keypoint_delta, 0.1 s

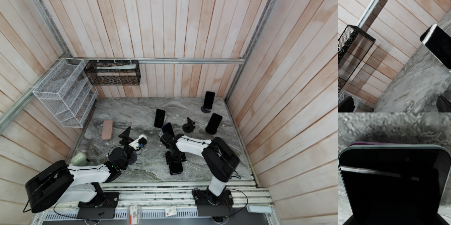R 40 867 327, 0 100 -1, 98 0 19, 71. L -190 692 425, 20 -1 98, 60 79 -12, 93. Camera 888, 0 77 64, 100 0 0

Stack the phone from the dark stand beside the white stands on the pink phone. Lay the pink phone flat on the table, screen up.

R494498501543500507462500489
